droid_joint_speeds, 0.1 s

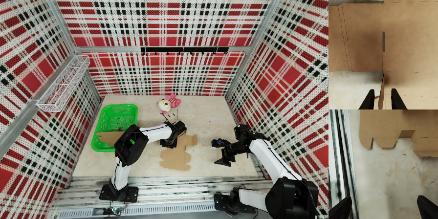R joints -1 74 53 -67 -35 -86, 209 -212 127, 4 57 -82, 100 -9 -1, 86. L joints -44 113 78 -50 -9 -40, 292 61 28, 16 6 -99, -7 -100 -7, 22. Camera -119 70 855, 66 3 -75, 7 -100 2

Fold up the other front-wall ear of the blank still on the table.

[0.00, 0.00, 0.00, 0.00, 0.00, 0.00, 0.00, 0.02, -0.17, 0.44, -0.74, -0.03, 0.04, 0.27]
